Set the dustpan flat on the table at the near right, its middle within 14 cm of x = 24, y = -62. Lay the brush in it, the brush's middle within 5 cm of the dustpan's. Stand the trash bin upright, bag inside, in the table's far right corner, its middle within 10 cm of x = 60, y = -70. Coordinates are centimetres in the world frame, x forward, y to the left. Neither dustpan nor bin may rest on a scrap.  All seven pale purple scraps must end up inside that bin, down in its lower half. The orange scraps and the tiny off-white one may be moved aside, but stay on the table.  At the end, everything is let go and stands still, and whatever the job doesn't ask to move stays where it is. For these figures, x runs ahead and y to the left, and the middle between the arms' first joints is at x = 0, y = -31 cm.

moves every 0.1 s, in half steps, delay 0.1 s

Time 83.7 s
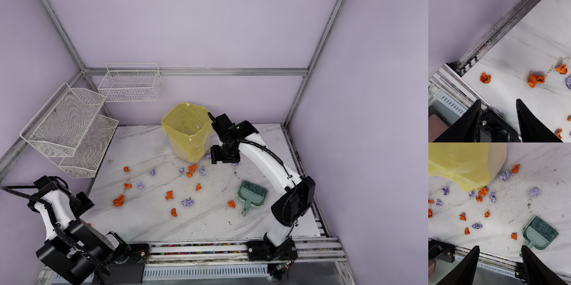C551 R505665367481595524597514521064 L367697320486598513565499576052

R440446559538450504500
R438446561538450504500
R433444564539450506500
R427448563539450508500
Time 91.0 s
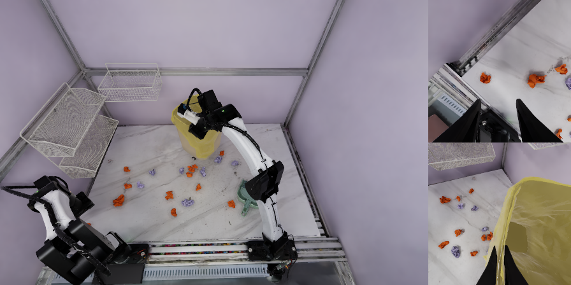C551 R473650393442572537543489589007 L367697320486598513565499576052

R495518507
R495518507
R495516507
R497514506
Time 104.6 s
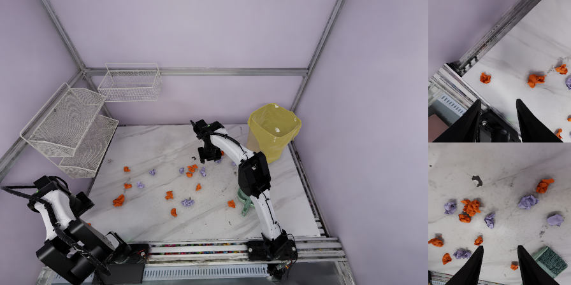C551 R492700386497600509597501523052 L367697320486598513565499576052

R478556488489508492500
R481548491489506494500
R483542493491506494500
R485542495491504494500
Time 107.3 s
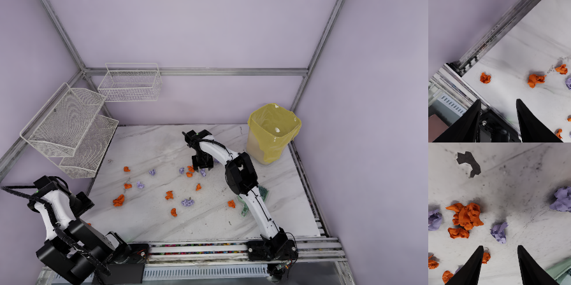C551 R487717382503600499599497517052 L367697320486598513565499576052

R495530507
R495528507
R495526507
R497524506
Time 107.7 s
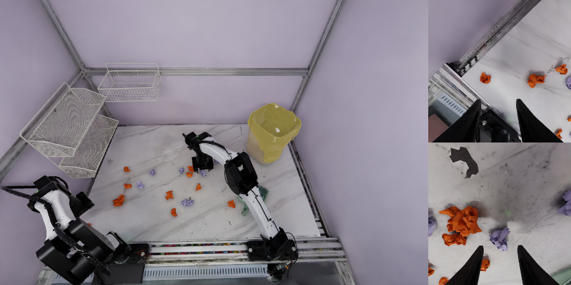C551 R486719383502600500599498517052 L367697320486598513565499576052

R498528502
R498528502
R497524504
R500520502502500500495
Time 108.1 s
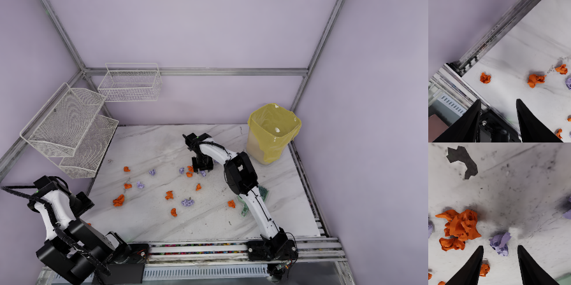C551 R486721383502600501599498517052 L367697320486598513565499576052

R500518502500500500495
R500516500500500500494
R500514502500500500494
R500514502500500500494
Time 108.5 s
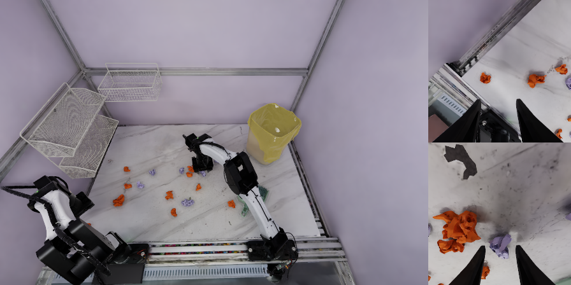C551 R486722383501600501599498517043 L367697320486598513565499576052

R500514500500500500494
R500512498500500500494
R500508498500500500494
R500502502500500500494
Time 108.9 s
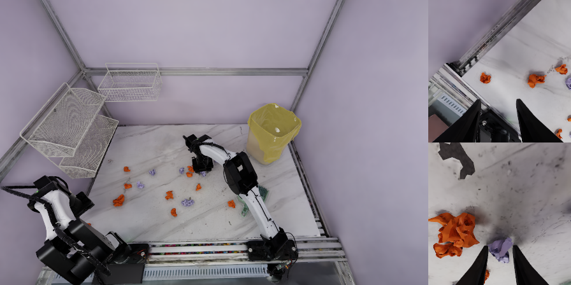C551 R486724383502600501599498517034 L367697320486598513565499576052

R498498502500500500494
R500498502500500500494
R498494502500500500494
R498492502502500500494
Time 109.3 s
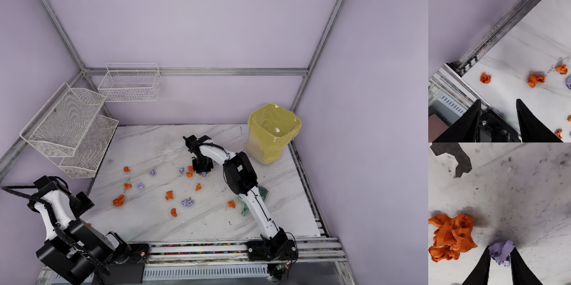C551 R486725383502600500599498517026 L367697320486598513565499576052

R498492502502500500494
R500494500500500500494
R500494500500500500494
R500494500500500500494
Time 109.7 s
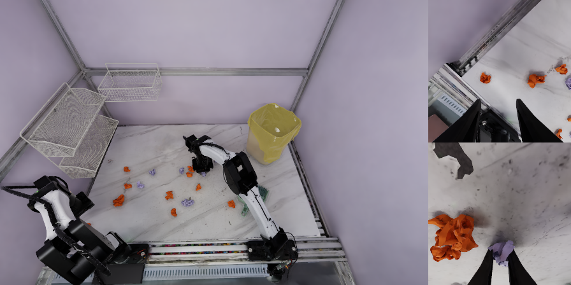C551 R486724383501600501599498517019 L367697320486598513565499576052

R500496500500500500495
R502498498500500500495
R500498498500500500507
hold
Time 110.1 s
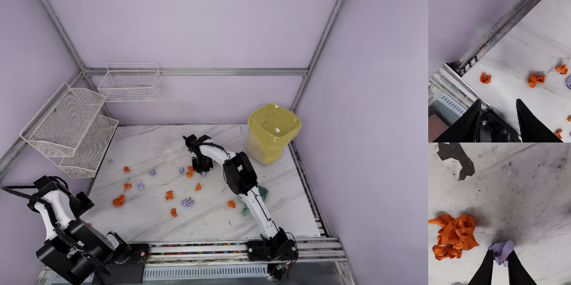C551 R486724383501600501599498517019 L367697320486598513565499576052

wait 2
R512470504504500501500
R523442508506502501500
R540400515510502502500
R555362523516502503500
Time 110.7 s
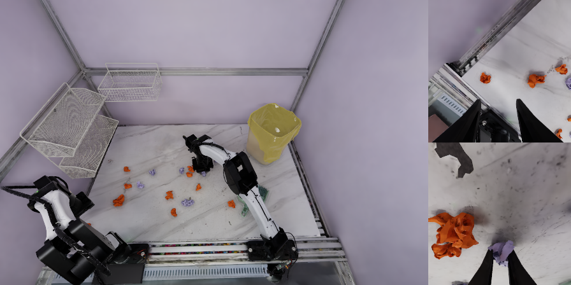C551 R487722382502600500599498517019 L367697320486598513565499576052

R572338532524504504500
R556372529520502501500
R557378525520502501500
R565386525520502499500
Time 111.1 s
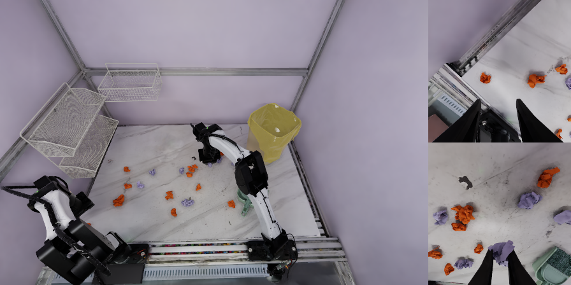C551 R496702387499600509599500513019 L367697320486598513565499576052

R581376525520502499500
R594356533528502500500
R601348541532504501500
R605354537532504501500
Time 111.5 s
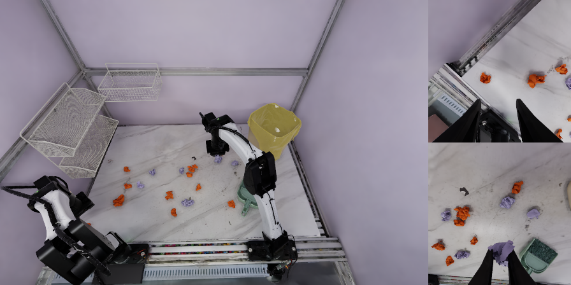C551 R508686391499599517599499510019 L367697320486598513565499576052

R604364533532502501500
R608374534533502499500
R610378534533502499500
R613380538535502499500
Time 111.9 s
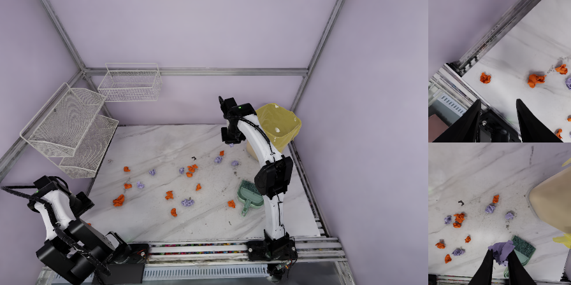C551 R524668396499596529600500506019 L367697320486598513565499576052

R615382539535502499500
R604400533533502499500
R590416531530500501500
R577432527526498502500
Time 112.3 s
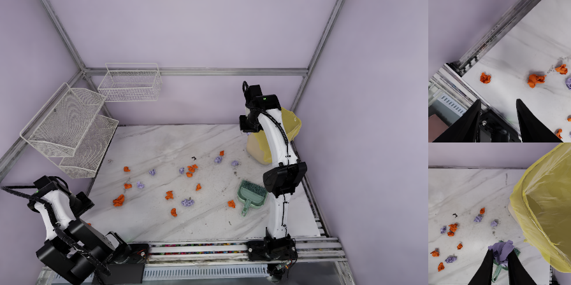C551 R543656402501591541600498500019 L367697320486598513565499576052

R551442524524496502500
R550448532524496502500
R560460540522498502500
R573462550524500504500
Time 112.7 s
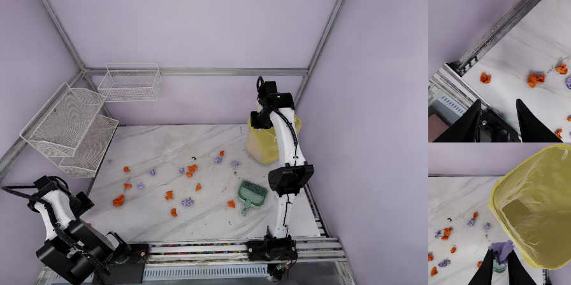C551 R552651405501589546600499500019 L367697320486598513565499576052

R559476546520502501500
R552508553512500502500
R547526560510500502500
R556538570508500503500
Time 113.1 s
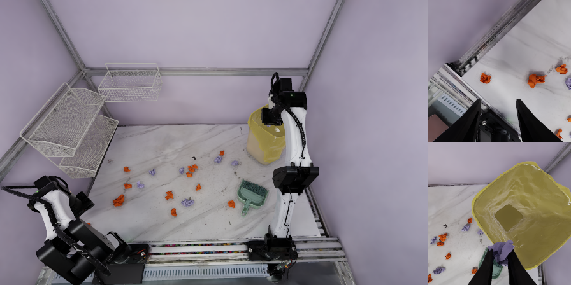C551 R562650408501587549600500497019 L367697320486598513565499576052

R549526561510500502500
R545532558508500501500
R536536556508500501500
R535550560506500501500
